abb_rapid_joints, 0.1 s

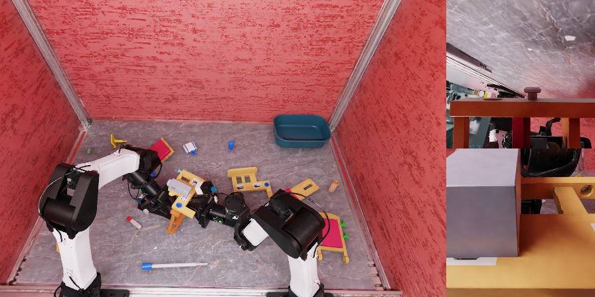R joints 43 112 32 75 -26 12, 273 49 106, 35 93 -9, 90 -37 -23, 8. L joints -17 114 79 -74 49 -83, 245 92 88, -44 -65 -62, 89 -38 -24, 31. Camera -117 -55 872, 63 -1 -78, 1 -100 2
T_ROB_R: MoveAbsJ [42.8,111.7,31.5,75.0,-26.3,12.3], vmax, fine, tool0;
T_ROB_R: g_MoveTo 7.8;
T_ROB_L: MoveAbsJ [-17.3,114.3,78.6,-74.2,49.2,-82.5], vmax, fine, tool0;
T_ROB_L: g_MoveTo 30.7;

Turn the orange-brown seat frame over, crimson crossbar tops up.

T_ROB_R: g_MoveTo 0.0;
T_ROB_L: MoveAbsJ [-18.2,112.9,75.9,-69.7,49.7,-85.5], vmax, fine, tool0;
T_ROB_L: g_MoveTo 29.7;
